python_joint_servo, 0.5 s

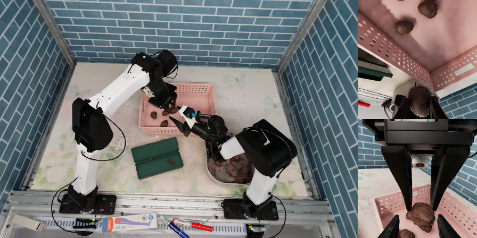R joints 34 103 29 74 -22 -13, 327 -10 158, 56 83 -1, 81 -55 21, 48. L joints -34 122 122 -79 17 -90, 343 11 173, -2 -34 -94, 81 -56 18, 28. Camera -143 -18 877, 53 -1 -85, 3 -100 2
right.servo_j([0.591, 1.801, 0.506, 1.285, -0.379, -0.222])
right.gripper.move(0.048)
left.servo_j([-0.598, 2.135, 2.124, -1.381, 0.300, -1.566])
left.gripper.move(0.028)

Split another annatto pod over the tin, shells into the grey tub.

right.servo_j([0.595, 1.829, 0.534, 1.269, -0.359, -0.217])
left.gripper.move(0.022)
